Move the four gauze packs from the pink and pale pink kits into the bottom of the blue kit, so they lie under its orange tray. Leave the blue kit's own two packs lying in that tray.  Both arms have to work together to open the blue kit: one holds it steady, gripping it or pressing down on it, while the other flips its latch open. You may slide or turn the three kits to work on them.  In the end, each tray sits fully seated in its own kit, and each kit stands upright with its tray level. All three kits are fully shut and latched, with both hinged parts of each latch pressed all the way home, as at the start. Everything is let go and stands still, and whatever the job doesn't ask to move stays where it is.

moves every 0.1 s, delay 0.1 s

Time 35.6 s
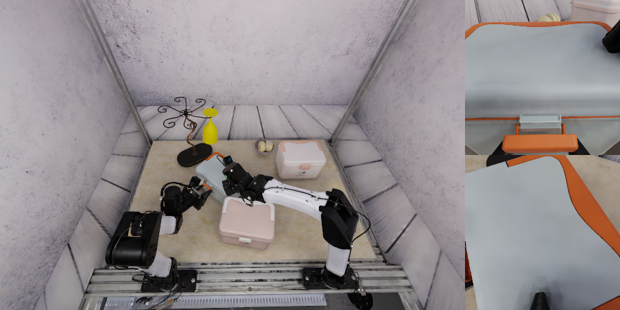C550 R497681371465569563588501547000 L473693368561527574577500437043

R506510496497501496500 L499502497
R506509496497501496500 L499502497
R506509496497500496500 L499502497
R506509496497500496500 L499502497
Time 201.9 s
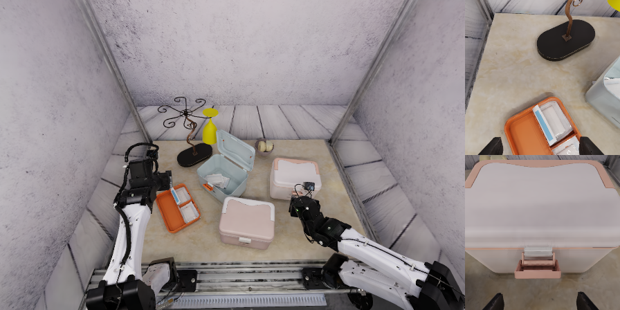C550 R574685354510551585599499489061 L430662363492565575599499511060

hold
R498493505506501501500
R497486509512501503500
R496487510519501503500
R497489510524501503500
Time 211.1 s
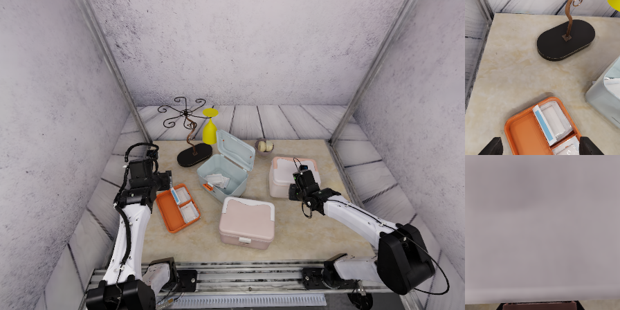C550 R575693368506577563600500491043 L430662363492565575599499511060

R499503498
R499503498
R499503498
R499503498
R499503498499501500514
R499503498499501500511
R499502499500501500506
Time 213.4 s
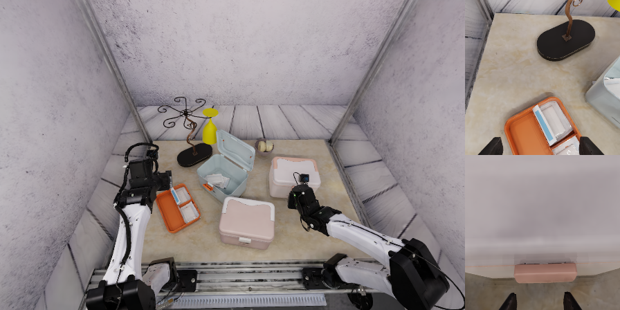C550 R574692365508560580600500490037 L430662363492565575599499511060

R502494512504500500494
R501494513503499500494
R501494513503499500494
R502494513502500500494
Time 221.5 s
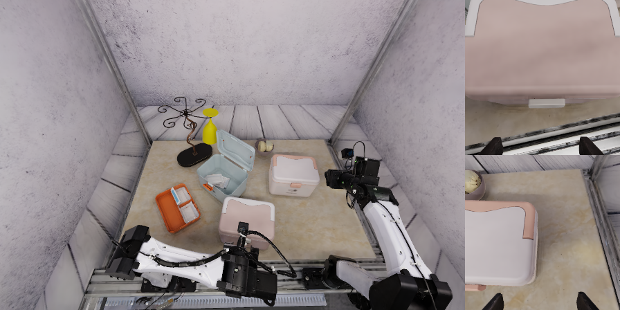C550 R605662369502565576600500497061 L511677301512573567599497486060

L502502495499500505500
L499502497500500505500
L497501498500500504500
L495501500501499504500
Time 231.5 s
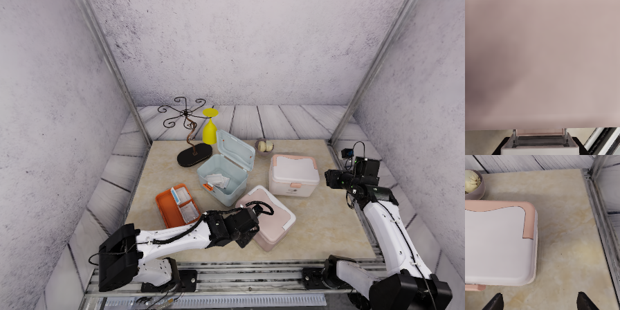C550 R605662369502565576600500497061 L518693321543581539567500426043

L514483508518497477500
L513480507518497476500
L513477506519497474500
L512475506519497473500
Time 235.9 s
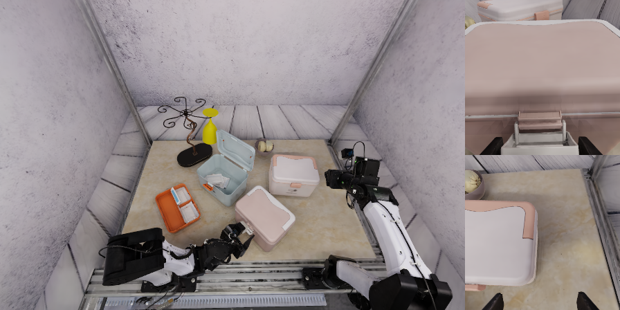C550 R605662369502565576600500497061 L518694321571526566568501427058

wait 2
L495507499499499504500
L489514497497498510500
L483509492496499512500
L478502487495500513500
L482500490491499515500
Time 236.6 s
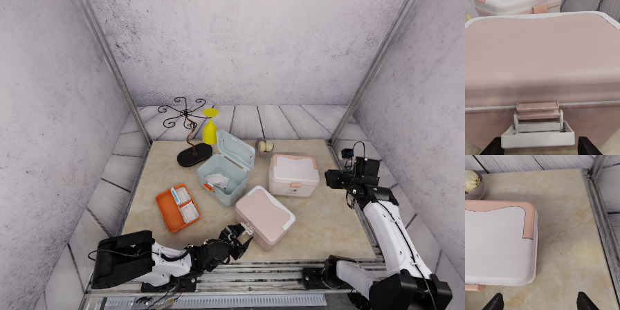C550 R605662369502565576600500497061 L515692319571529564566503425058

L487505493486499520500
L491510497482498525500
L491513497480499526500
L488514498479499527500
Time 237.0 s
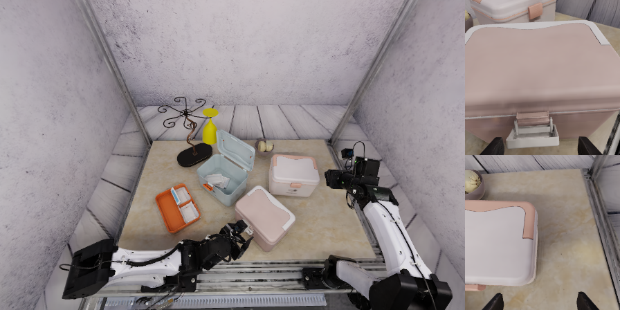C550 R605662369502565576600500497061 L516686317567545559566502424058

L488512498479499526500
L488512496478499527500
L488511495478499527500
L487509495478499527500
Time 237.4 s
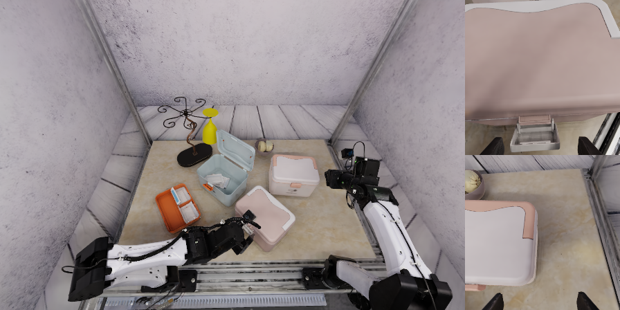C550 R605662369502565576600500497061 L517684319555567549566501425058

L486508494478498526500
L486506495479498525500
L488503496479498525500
L493500500483498520500
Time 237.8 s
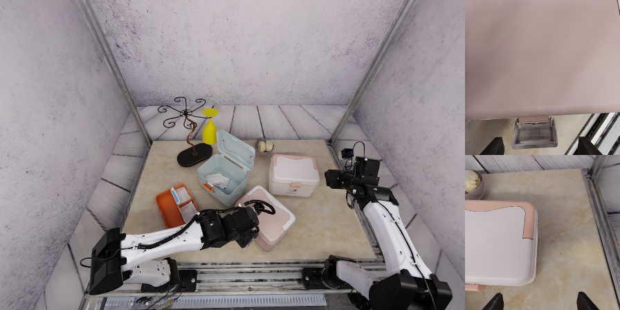C550 R605662369502565576600500497061 L519682320540584536566500425058

L498497503487497515500
L493501500491498511500
L490504498494498509500
L488506496496499507500
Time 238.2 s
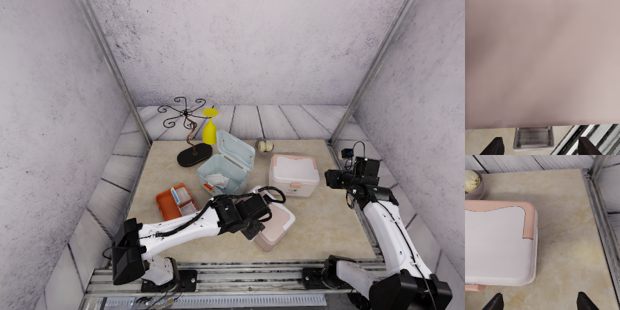C550 R605662369502565576600500497061 L521680322532590528567499426058

L490506497497499506500
L492504499497499504500
L493504499498499504500
L495503500498499503500
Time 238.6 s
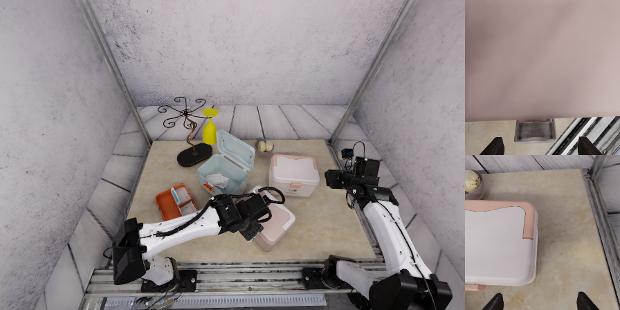C550 R605662369502565576600500497061 L519681321530592526567500426058

L497501500
hold
hold
hold
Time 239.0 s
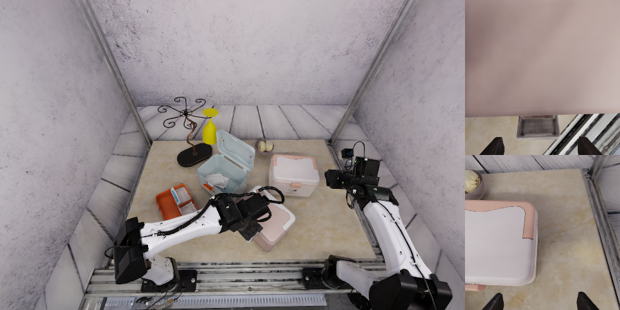C550 R605662369502565576600500497061 L518681321528593525567500426058

hold
hold
L502505502501499499495
L503509503501498498495
L503514504501498498500
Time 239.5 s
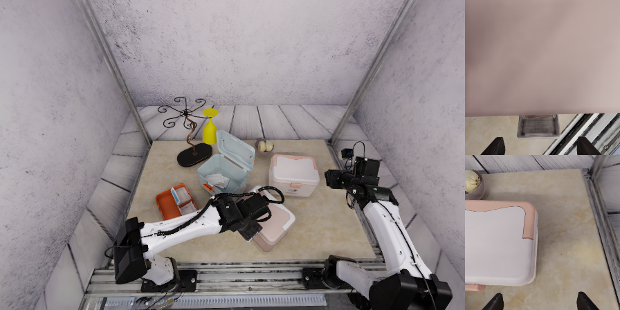C550 R605662369502565576600500497061 L519681321528592526568500426054

L500518503
L499518502
L500516502
L500514502
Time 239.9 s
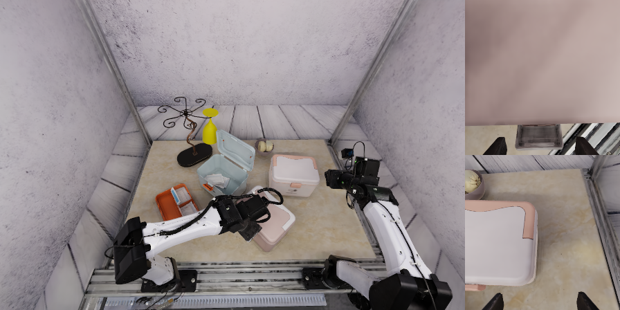C550 R605662369502565576600500497061 L519685321529592526568500427054

L501514503500498501495
L501515504500498502495
L501513504500498502493
L500509503500498501493
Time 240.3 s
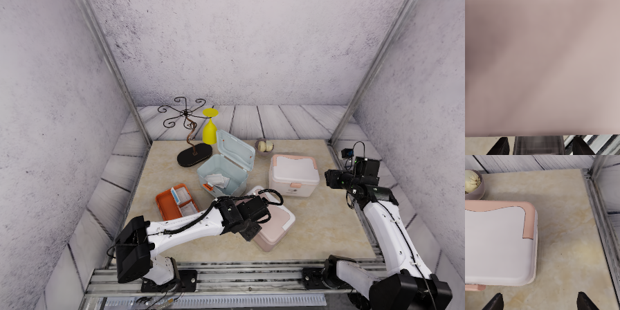C550 R605662369502565576600500497061 L519688322527593526569500427048

L499505502501499500495
L499504502
L499505501
L499505501
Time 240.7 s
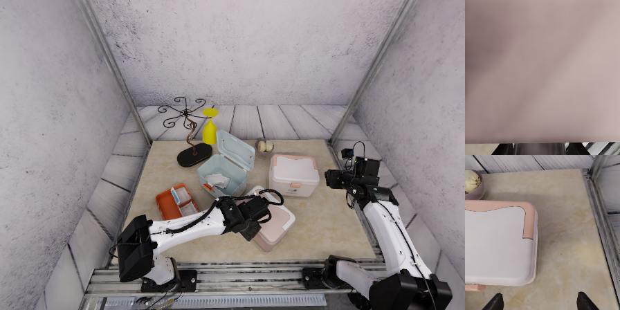C550 R605662369502565576600500497061 L520688323528593526569500427043

L498505501
L498503501
L499501501
hold
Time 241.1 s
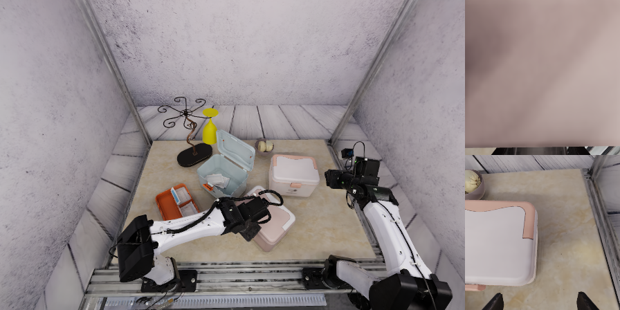C550 R605662369502565576600500497061 L519689322527593526569500428043

hold
L499499501500499500495
L499500501500499500495
L500499501500499500495
L500499500500500500495
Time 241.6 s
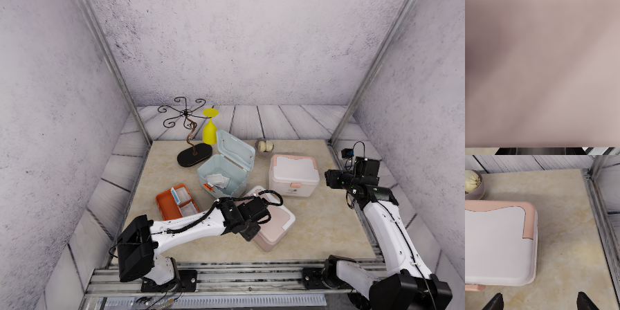C550 R605662369502565576600500497061 L519689323527593526569500428038

L500499500500500500495
hold
hold
hold
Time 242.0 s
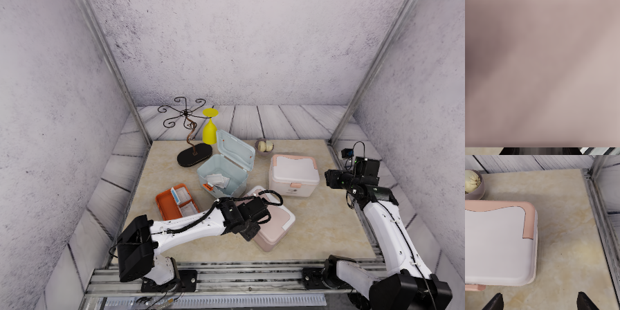C550 R605662369502565576600500497061 L519689323527593527570501428034

hold
L501500500
L501501500
L501503500
L500505500
L500505500
L500505500
L501503500
L501503500
L501502500500500499495
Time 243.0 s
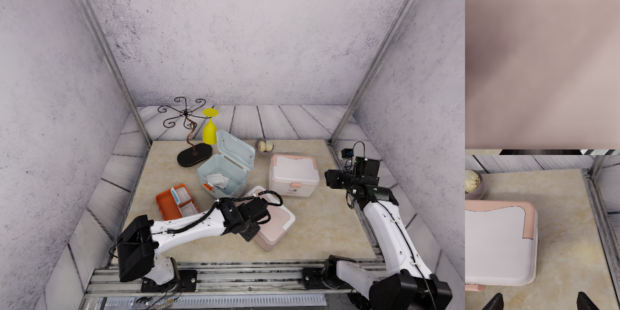C550 R605662369502565576600500497061 L519690323527593527570501428034

L501502500500500499495
L500501500500500500495
L500501500500500500495
L500501500500500500495
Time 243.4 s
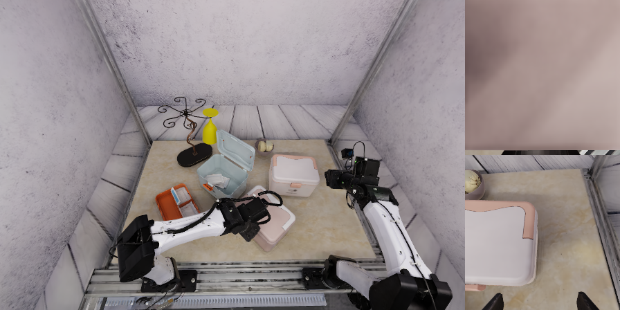C550 R605662369502565576600500497061 L519690323527593526570500428031

L500501500500500500508
hold
hold
hold
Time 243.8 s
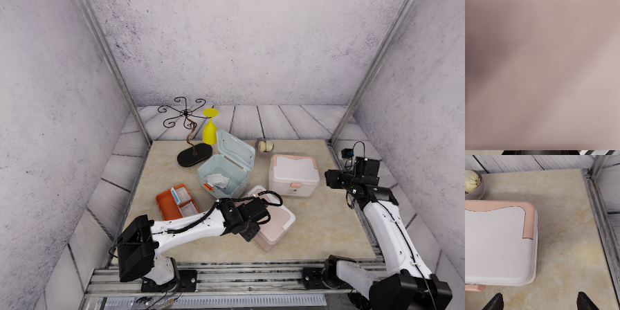C550 R605662369502565576600500497061 L519690323527592527570500428031

hold
L496500498499500502500
L493498497498500504500
L491489496497500505500
L490480495496501507500
L492468497495501508500
L497460499495501508500
L502456503495501507500
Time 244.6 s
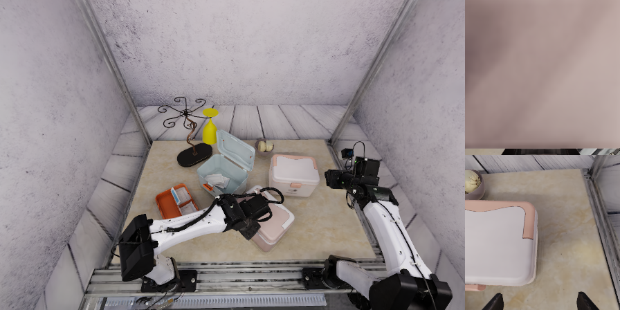C550 R605662369502565576600500497061 L519682323522595523570501428031

L505455506496501506500
L509456510497501504500
L512457512498501503500
L515462514499501500500
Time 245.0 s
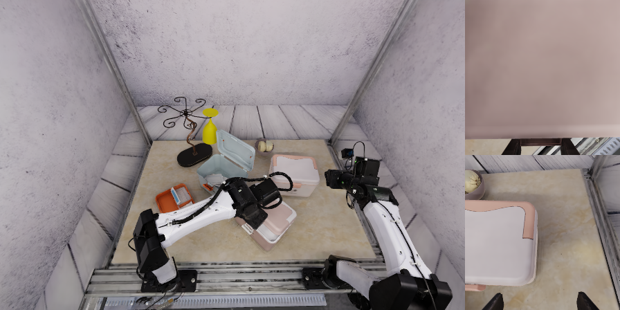C550 R605662369502565576600500497061 L523671327519596520571501429031

L518466514501502498500
L510478508
L505486502
L500492498
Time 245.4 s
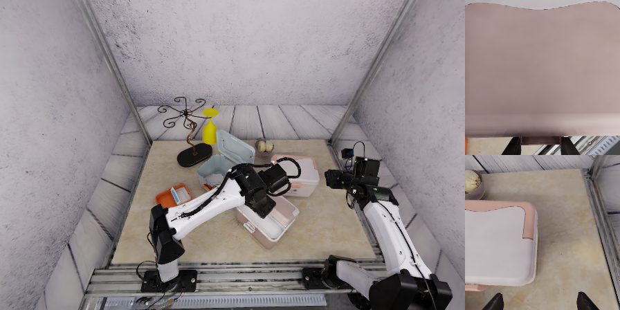C550 R605662369502565576600500497061 L528664331521595521571500430031

L500492498
L500492498
L500492498
L500493498
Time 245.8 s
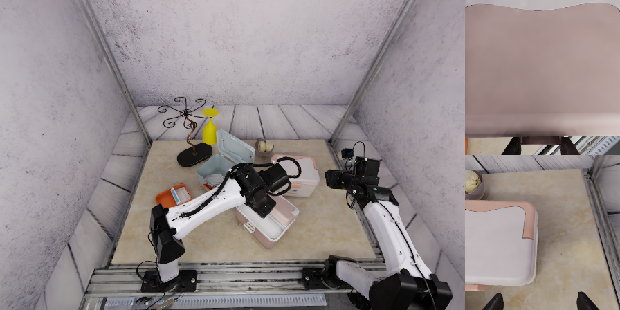C550 R605662369502565576600500497061 L528663331521595521571500429031

L499495498
L500496498
L500498499
L500498499
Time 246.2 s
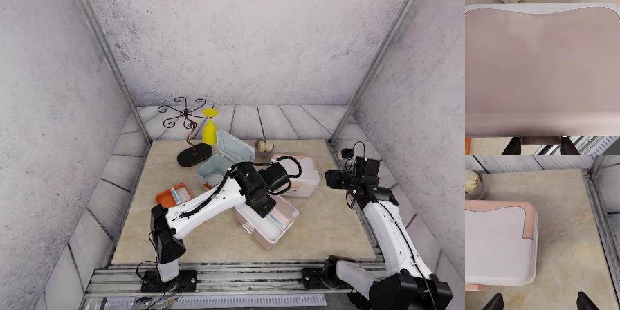C550 R605662369502565576600500497061 L528662331521596521570500428031

hold
L500499499500500500515
L500499499500500500515
L500500499499499500510
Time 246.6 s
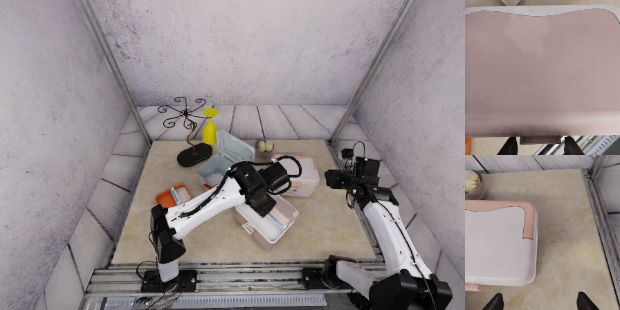C550 R605662369502565576600500497061 L528661331522595521569500428045

L499502499
L499502499
L499502499
L500498499501499498500
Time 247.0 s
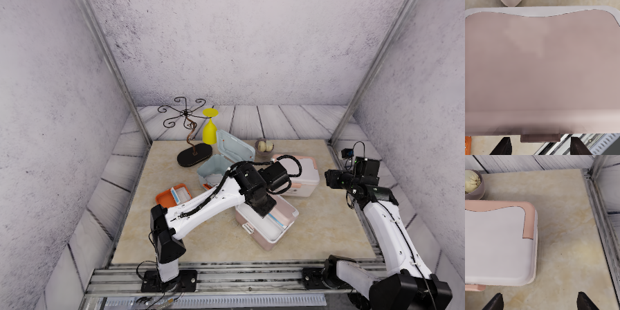C550 R605662369502565576600500497061 L528662331521595521569500428046

L501494499502498496500
L498492496507498491500
L494490494511498486500
L490497491515498482500
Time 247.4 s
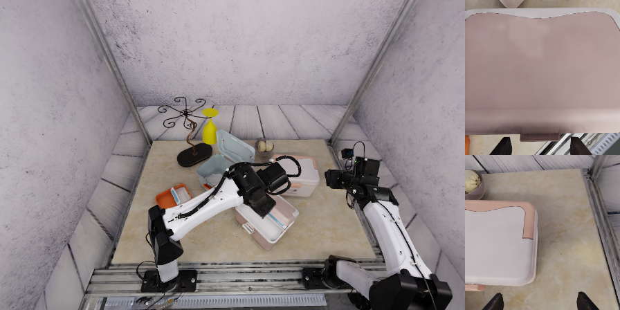C550 R605662369502565576600500497061 L526662329525594524569500428046

L493500493519498478500
L499510498520498476500
L506514504521498475500
L514515511522497473500
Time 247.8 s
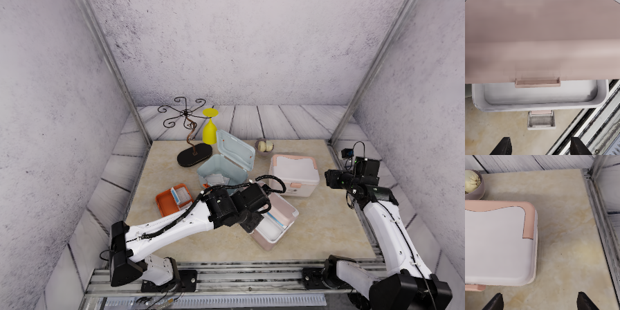C550 R605662369502565576600500497061 L519668323539584537568500427046

L519514514523497471500
L529504522522498472500
L537493528521499473500
L542487535518499477500
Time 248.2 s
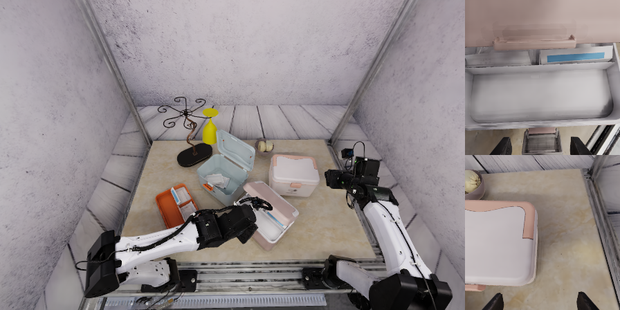C550 R605662369502565576600500497061 L524677326555566551568499427046

L540494536515499483500
L528493532511498490500
L518487523508499494500
L517472520507499495500
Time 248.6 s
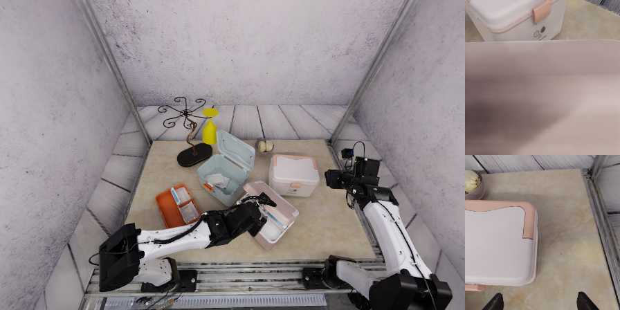C550 R605662369502565576600500497061 L531679333559559555568500427046

L521462522506500495500
L527460527504500496500
L528466529503500498500
L531472530
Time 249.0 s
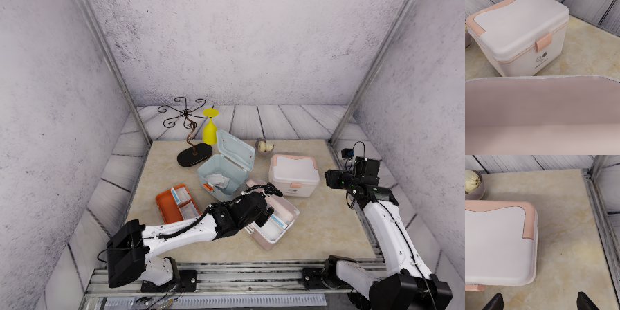C550 R605662369502565576600500497061 L540666342561554558569500428046

L531476530502500498500
L525483524
L524485523
L524486524502500498500
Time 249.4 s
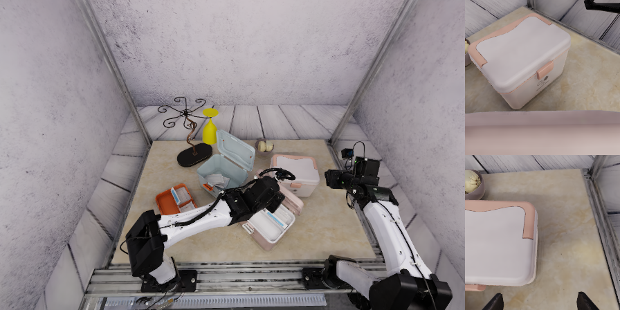C550 R605662369502565576600500497061 L547661349560554559570500428046

L519488520502500497500
L511493513502500498500
L504497506
L503497505
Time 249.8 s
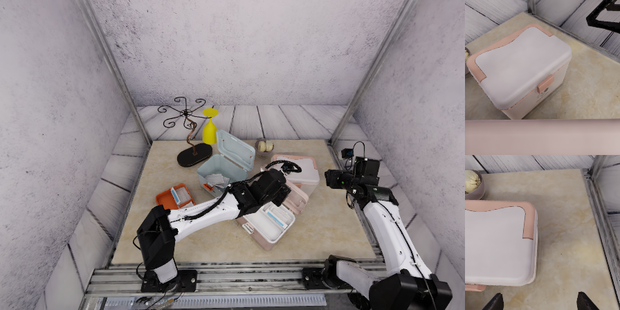C550 R605662369502565576600500497061 L551659353561553559570500428046

L497500500501500500500
L491502496499500501500
L480503486498500503500
L470503476496500505500
L465501470496500505500
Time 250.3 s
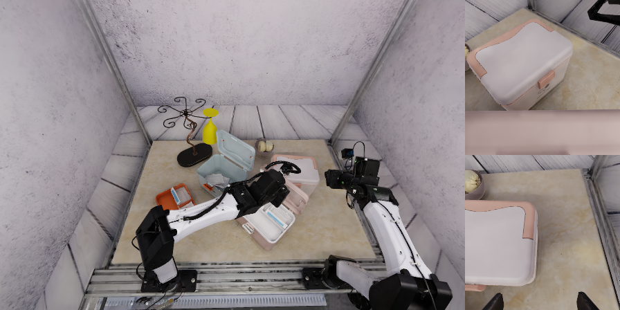C550 R605662369502565576600500497061 L547661350559557558570501428046

L465498470496500504506
L468502472496499504506
L471507476495498504500
L475508480496498504500
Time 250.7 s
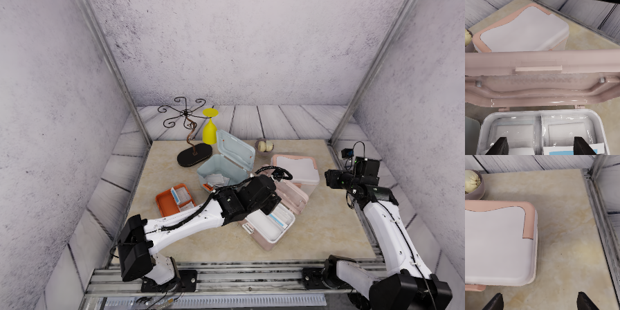C550 R605662369502565576600500497061 L538658341558560555569500427051

L479508484497498504500
L484506489498498503500
L486505492498498502500
L487504492499498501500
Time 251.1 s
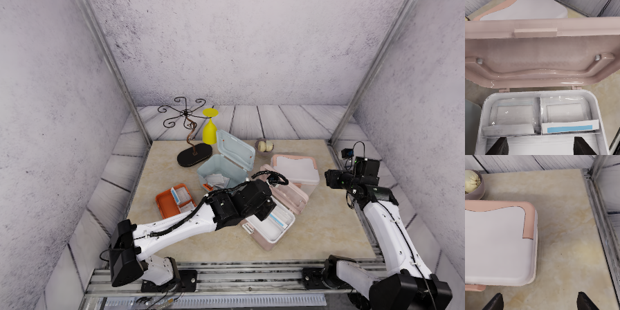C550 R605662369502565576600500497061 L534659337556564553568500427051

L487504492
L488502491499498501500
L489501492
L489502492
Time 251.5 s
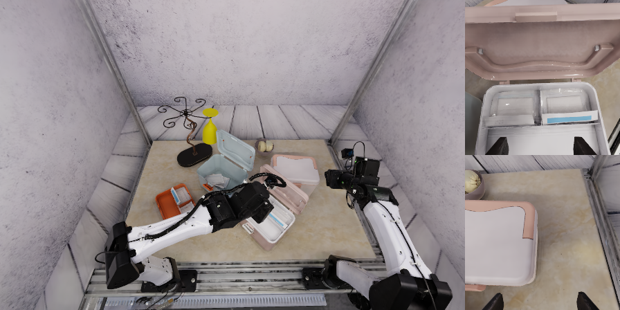C550 R605662369502565576600500497061 L532660335555565552568500427051

L490502494
L491502496
L493503498
L494503499
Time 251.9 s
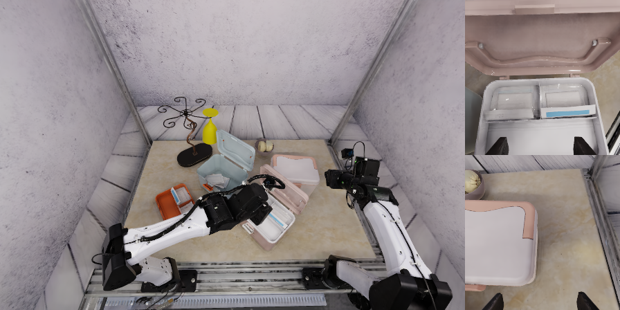C550 R605662369502565576600500497061 L530659333555565552568500427051

L495503499
L495503499
L496501499
hold
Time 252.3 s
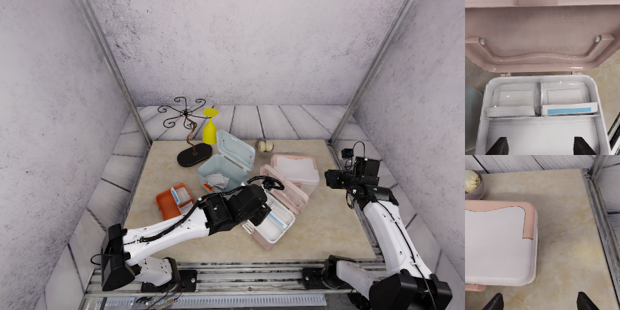C550 R605662369502565576600500497061 L529660333554566552569500428051

hold
hold
hold
hold
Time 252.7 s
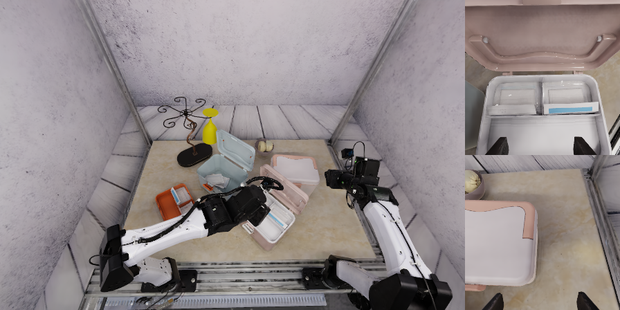C550 R605662369502565576600500497061 L529660333554565553570500429051

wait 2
L500502501497497499500
L498504502495493498500
L497507504490487498500
L496510506487482498500
L497513507484479498500
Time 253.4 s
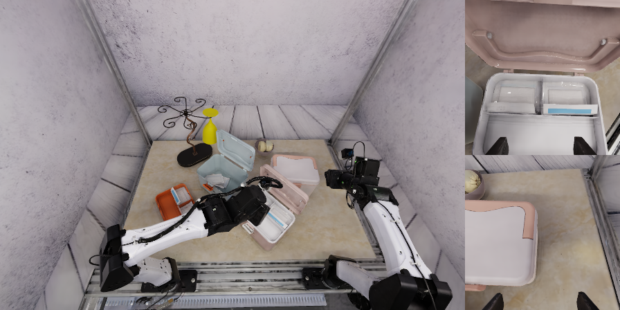C550 R605662369502565576600500497061 L528661334551567554576493436051

L498512508483477497500
L498512508483477497500
L497511508483476497500
L497512508483476498500
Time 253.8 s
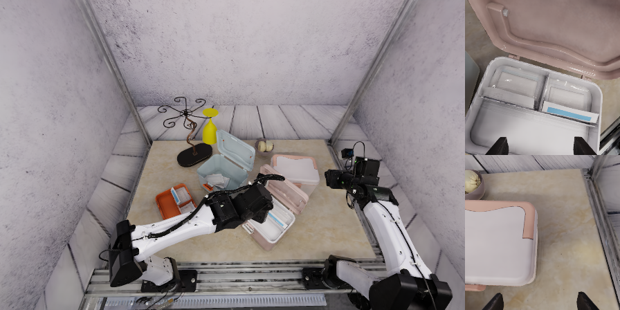C550 R605662369502565576600500497061 L529664335544573553587481454051

L496512509483476498500
L495513510482476499500
L493514510482475499500
L494514509482476499500
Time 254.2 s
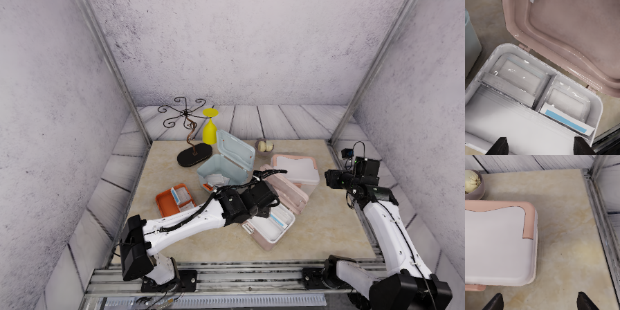C550 R605662369502565576600500497061 L529666338536579550593471479051

L494515506481476499500
L495515505481477498500
L495516505480477498500
L494516504480477499500
